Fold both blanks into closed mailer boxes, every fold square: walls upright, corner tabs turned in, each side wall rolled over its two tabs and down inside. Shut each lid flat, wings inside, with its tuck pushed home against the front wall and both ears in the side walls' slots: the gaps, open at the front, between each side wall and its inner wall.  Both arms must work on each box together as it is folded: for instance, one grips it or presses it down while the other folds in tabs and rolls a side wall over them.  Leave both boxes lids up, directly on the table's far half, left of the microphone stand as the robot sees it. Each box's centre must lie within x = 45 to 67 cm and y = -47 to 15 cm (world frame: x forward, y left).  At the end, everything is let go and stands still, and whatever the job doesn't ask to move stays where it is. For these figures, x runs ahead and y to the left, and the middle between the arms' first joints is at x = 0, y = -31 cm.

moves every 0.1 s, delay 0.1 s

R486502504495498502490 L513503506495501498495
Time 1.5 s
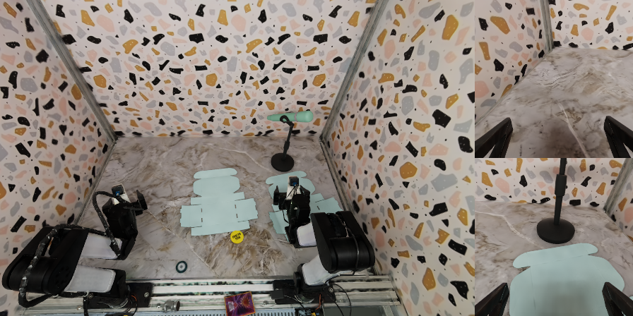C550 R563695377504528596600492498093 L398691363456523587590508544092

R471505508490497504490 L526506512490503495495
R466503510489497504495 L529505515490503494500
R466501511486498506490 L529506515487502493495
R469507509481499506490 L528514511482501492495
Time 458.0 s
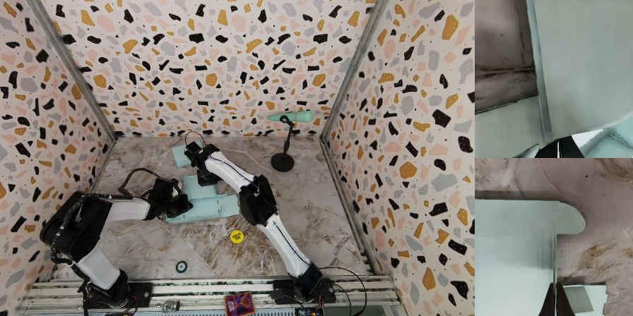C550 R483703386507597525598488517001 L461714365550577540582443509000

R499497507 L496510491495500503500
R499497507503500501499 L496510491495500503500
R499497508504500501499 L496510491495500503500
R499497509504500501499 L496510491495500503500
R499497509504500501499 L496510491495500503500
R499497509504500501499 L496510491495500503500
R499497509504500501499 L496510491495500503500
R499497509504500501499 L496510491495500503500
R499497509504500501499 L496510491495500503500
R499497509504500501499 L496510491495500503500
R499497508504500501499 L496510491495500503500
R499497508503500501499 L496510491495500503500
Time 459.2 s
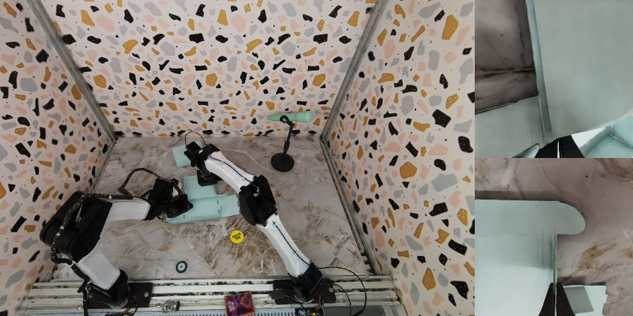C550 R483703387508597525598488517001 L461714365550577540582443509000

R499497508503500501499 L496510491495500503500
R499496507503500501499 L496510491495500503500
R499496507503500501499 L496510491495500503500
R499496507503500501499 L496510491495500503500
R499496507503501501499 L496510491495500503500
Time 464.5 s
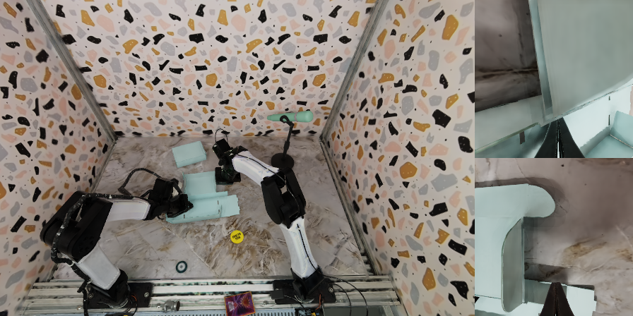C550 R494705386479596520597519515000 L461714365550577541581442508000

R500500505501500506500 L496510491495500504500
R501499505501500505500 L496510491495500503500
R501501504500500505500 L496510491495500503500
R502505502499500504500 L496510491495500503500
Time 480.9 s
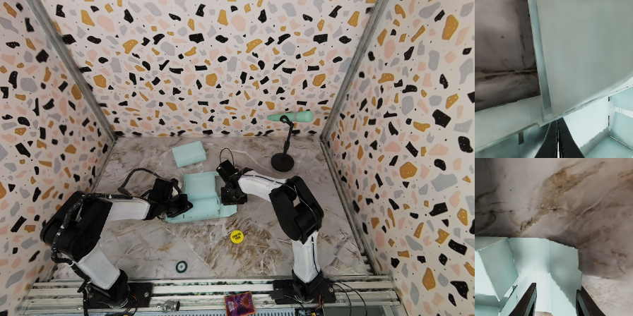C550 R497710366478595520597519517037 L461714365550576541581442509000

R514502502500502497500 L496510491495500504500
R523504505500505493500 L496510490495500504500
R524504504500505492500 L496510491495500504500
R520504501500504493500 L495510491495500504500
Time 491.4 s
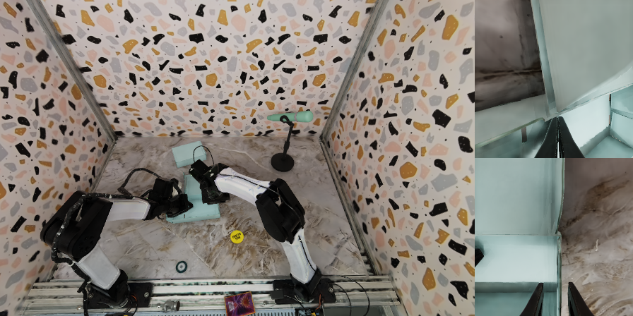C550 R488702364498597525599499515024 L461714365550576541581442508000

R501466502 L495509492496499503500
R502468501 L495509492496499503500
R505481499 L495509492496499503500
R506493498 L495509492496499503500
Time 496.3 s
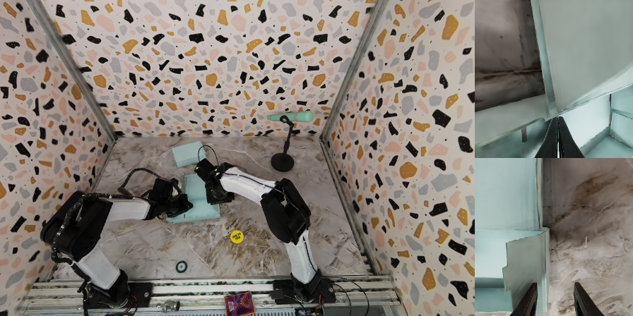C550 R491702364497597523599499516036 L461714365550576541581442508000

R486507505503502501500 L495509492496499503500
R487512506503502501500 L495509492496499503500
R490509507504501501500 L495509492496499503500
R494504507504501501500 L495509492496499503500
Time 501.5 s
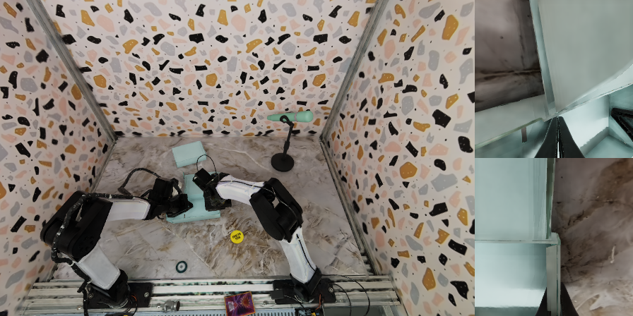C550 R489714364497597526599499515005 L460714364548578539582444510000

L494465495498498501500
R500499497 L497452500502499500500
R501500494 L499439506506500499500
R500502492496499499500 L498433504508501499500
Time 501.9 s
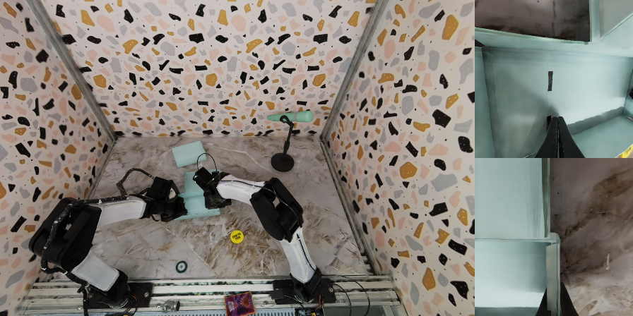C550 R489713367497596529599499513005 L455710357540586530586453518000

R500502492496498499500 L497436498509501500500
R500502492496498500500 L493452485506502503500
R499502492497498500500 L491465477504503506500
R499502494497499500500 L492473475503504507500
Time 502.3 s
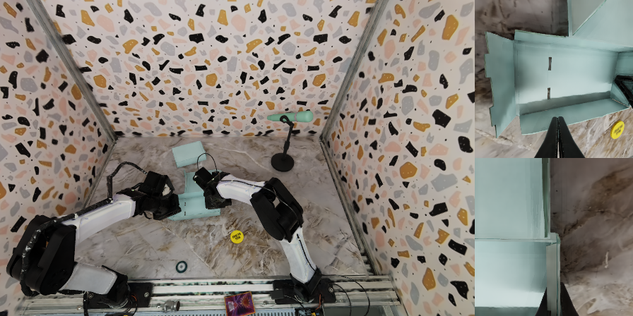C550 R489713366497596528599499513005 L451700350534590528590460519000

R499501495 L494478475503504507500
R499501496 L498488477504503506500
R498500498 L501495480505502505500
L504496489506501502500
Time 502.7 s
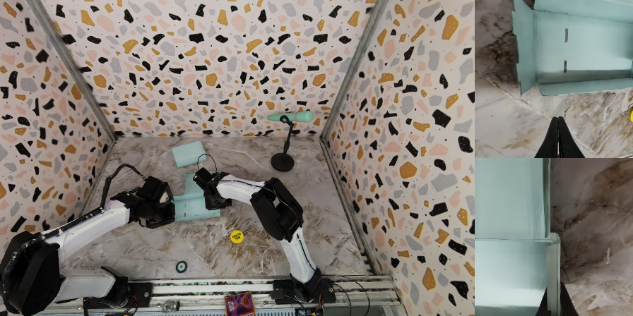C550 R490713365497597526599499514005 L448701338524595521595473515000

L506495498507499500500
L508493505508498498500
L509493507509498497500
L511493511509498495500
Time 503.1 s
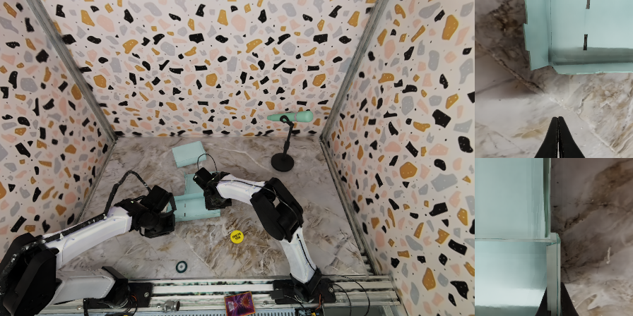C550 R489713365497597526599499514005 L446706333516597517597481515000

L512492515510498493500
L514491519511498492500
L515492520511499491500
L516492520510499491500
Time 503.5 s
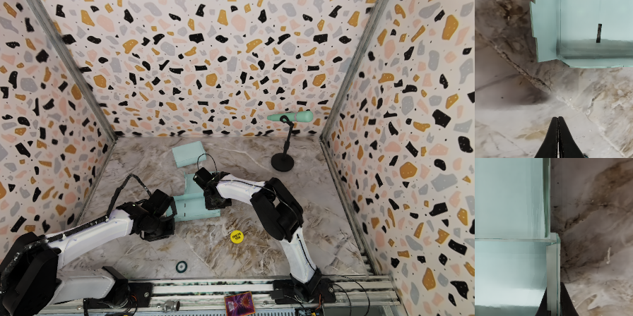C550 R489713365497597526599499514005 L445708332514597517597483515000

L516493520510499491500
L516490520510499491500
L516487520511499491500
L516484520511499491500
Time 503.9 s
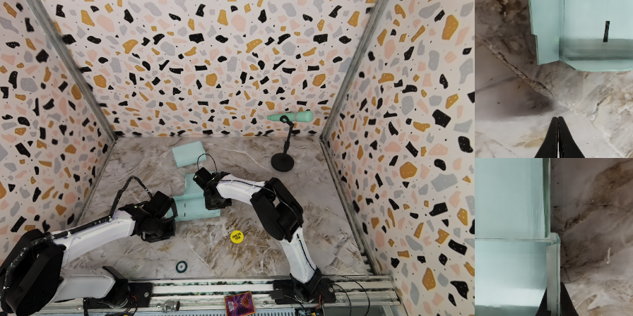C550 R489713365497597526599499514005 L445711332514597517597483515000

L516484519510499491500
L515484518510499491500
L515484518510499492500
L514484516509499492500
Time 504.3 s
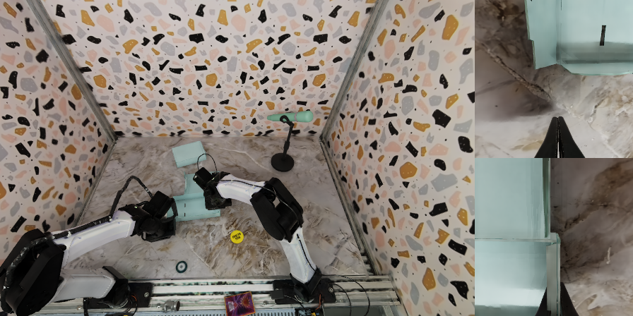C550 R489713365497597526599499514005 L446710334516597520597481515000

L512487513507500493500
L509490509505500495500
L506494506502500497500
L504496503
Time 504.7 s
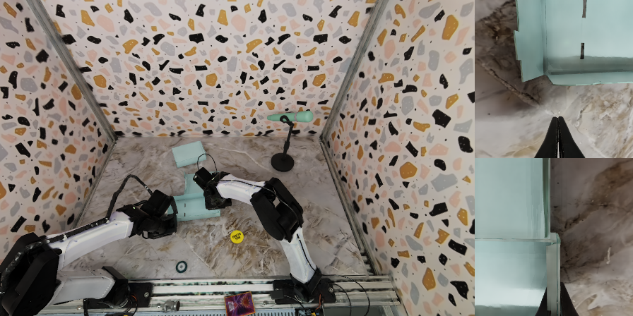C550 R489713365497597526599499514005 L448708336520594526596476515000

L503496502
L502497502
L501498501
hold
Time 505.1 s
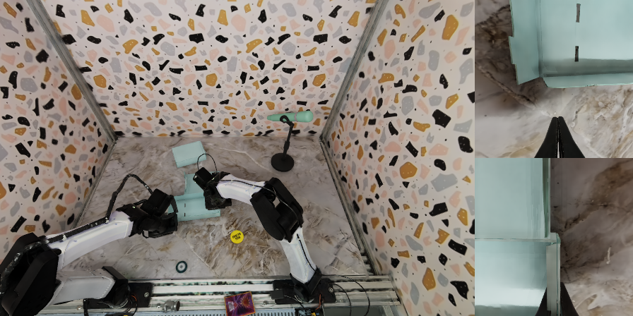C550 R489713365497597526599499514005 L449707337521594527596474515000

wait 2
L501510506
L503519511
L502519512
L500512509
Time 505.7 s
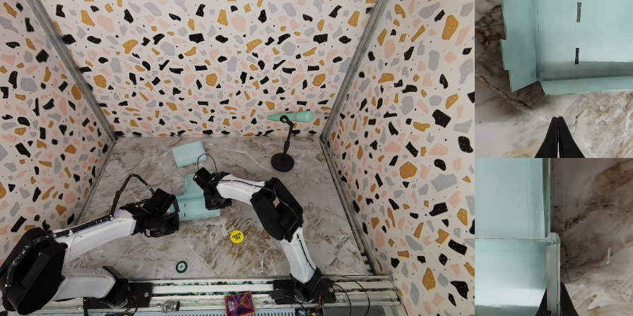C550 R489713365497597526599499514005 L450711338520595524596476515000

L498504512
L496504515
L495505518
L496503520
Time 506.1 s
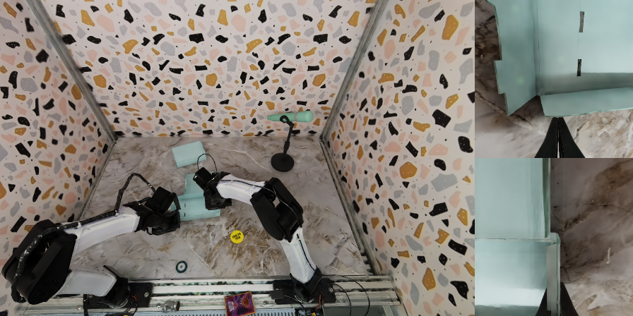C550 R489713365497597526599499514005 L449711342521594525595475516000

L497502519
L497502517
L499503516
L500503516
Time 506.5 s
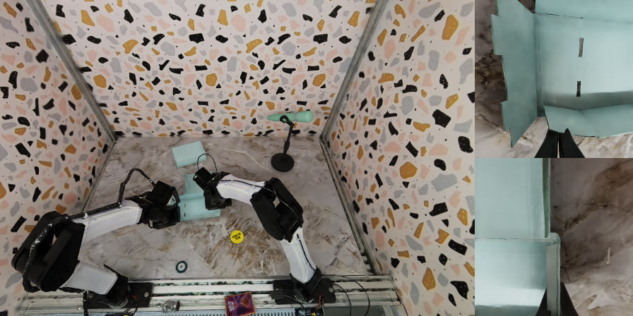C550 R489713365497597526599499514005 L449711348521594526595474516000

L503503515
L504503514
L506503512
L507503510
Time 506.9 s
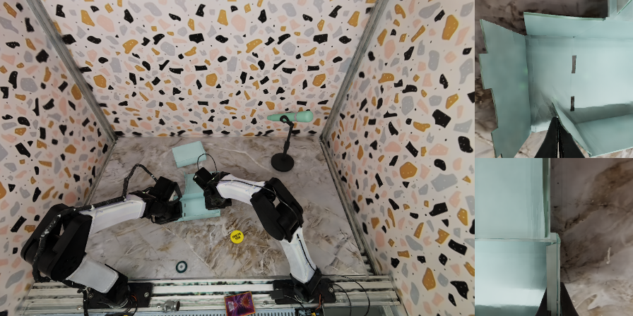C550 R489713365497597526599499514005 L450711352521594526595474515000

L508503508
L508504506
L506504504
L503504502
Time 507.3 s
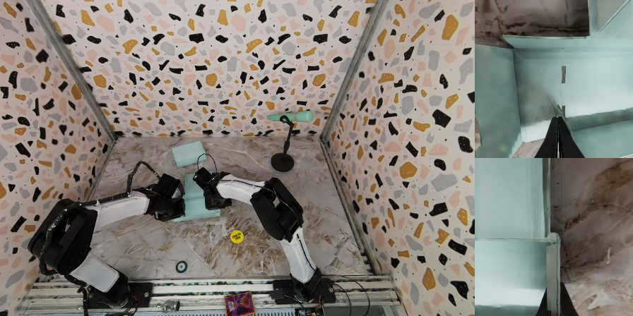C550 R489713365497597526599499514005 L453711355522594526596474514000

L501504501
L500504501
L491491505
L481478508
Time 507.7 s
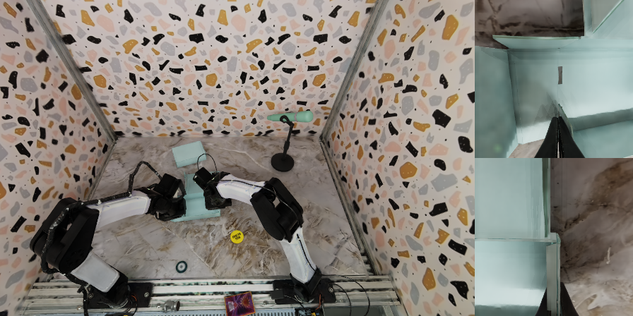C550 R489713365497597526599499514005 L453711355522594526596474514000

L478471516
L478470519
L484474523500503501500
L487480525498504501500
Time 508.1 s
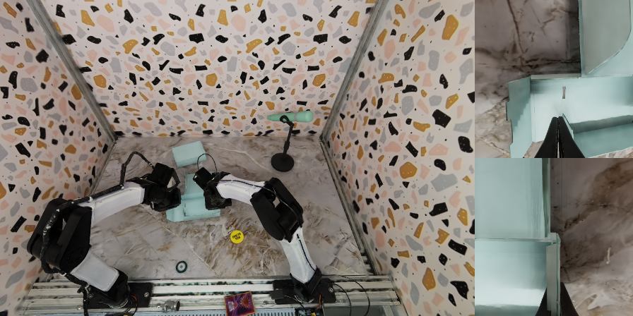C550 R489713365497597526599499514005 L447701364521593530595473516000

L490493514496504501500
L490504516495504501500
L490509517495503501500
L492508518496503501500
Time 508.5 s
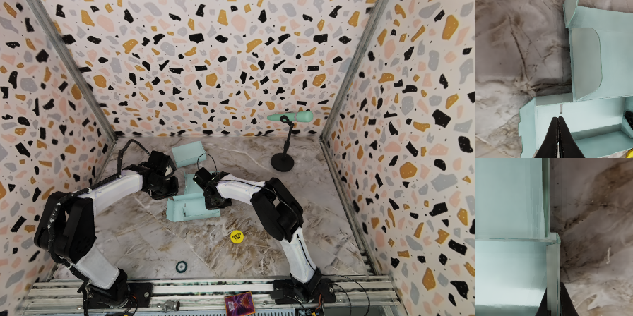C550 R489713365497597526599499514005 L445699373521593529595474515000

L492507518497502501500
L493507514498503500500
L494507514498502500500
L494507508
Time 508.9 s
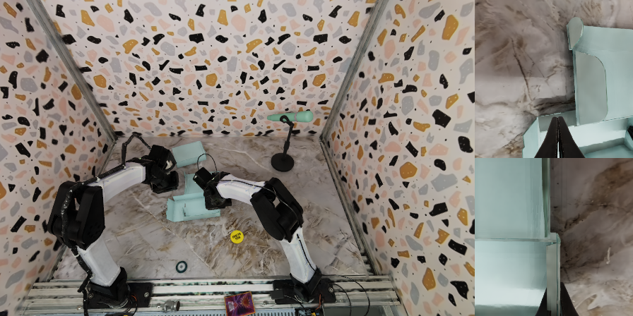C550 R489713365497597526599499514005 L443700380521594528595474515000

L496509503
L498510499
L498512498
L498514498
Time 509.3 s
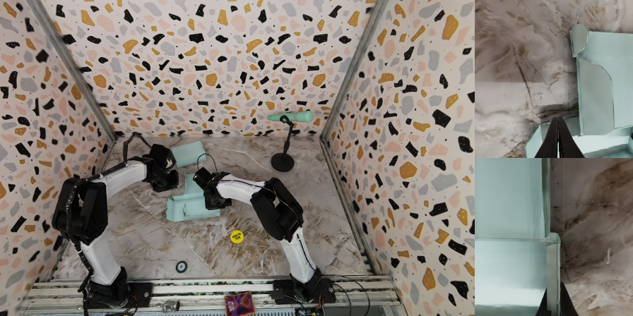C550 R489713365497597526599499514005 L443702381521594527596475515000

L498516497
L498518495
L497519494497501500500
L497515494497501500500
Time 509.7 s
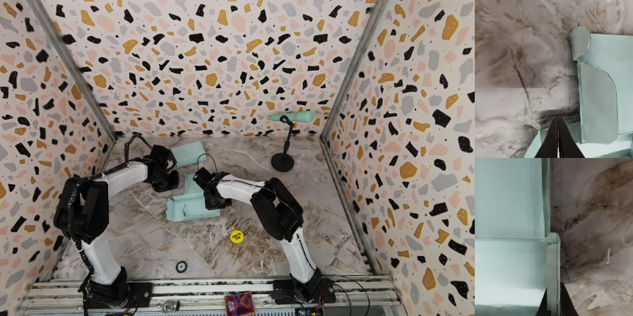C550 R489713365497597526599499514005 L443704382521594528596474515000

L497512494
L497510494
L497510493
L497510493
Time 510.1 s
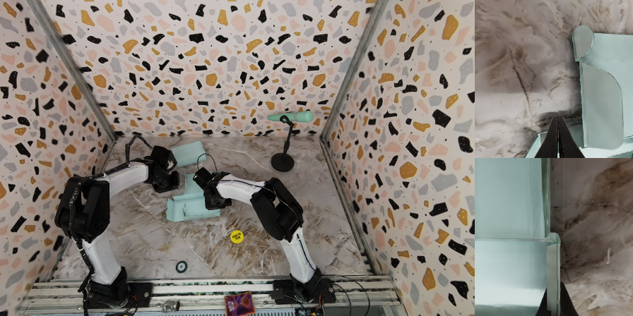C550 R489713365497597526599499514005 L443704382521594528596474515000

L497510493
L497508494
L498505496
L499502498
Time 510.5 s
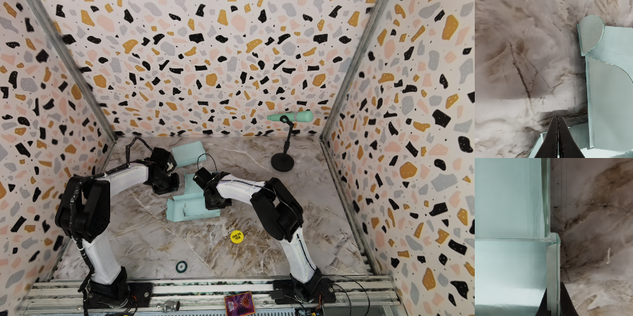C550 R489713365497597526599499514005 L442707381521594526596475515000

hold
hold
hold
L502512500
L504523499501499500500
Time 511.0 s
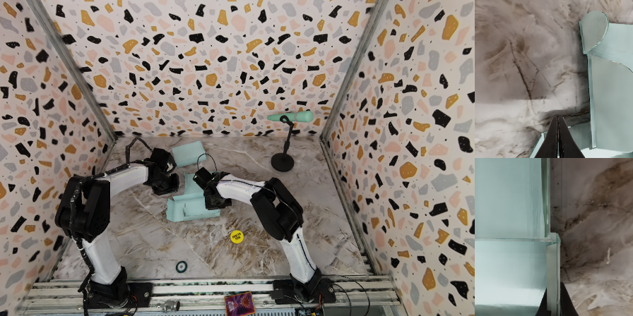C550 R489713365497597526599499514005 L443707381521594526596474514000

L506520496
L507509494
L507496496
L506491495503499499500
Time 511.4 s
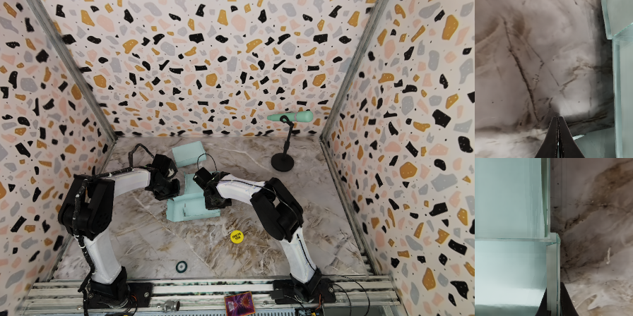C550 R489713365497597526599499514005 L443714378521595524596475515000

L503488489503499500500
L501486485
L503487483
L506488484
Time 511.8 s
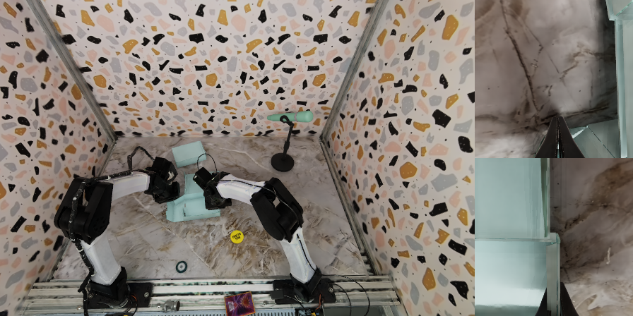C550 R489713365497597526599499514005 L443714373521595524596475514000

L509491486
L512492489503498500500
L514493492503498500500
L515494493503498500500
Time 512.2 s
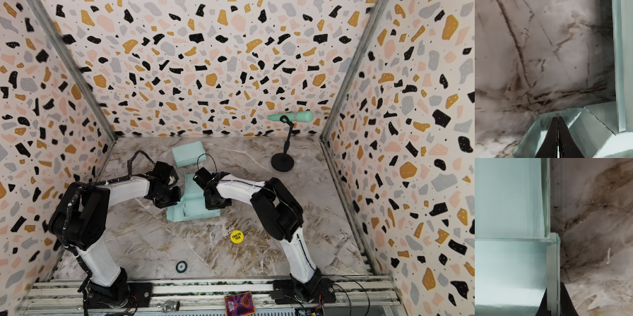C550 R489713365497597526599499514005 L446714368522595524596474514000

L515494495503498501500
L515494496502497501500
L511494498501497501500
L507493499501497500500
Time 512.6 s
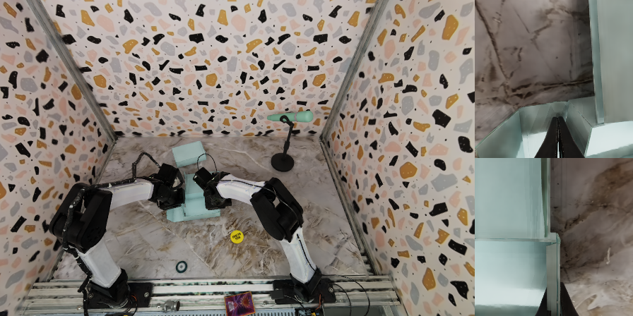C550 R489713365497597526599499514005 L451714367522594525596474513000

L503493501502497500500
L502493501
L495481496
L488468490
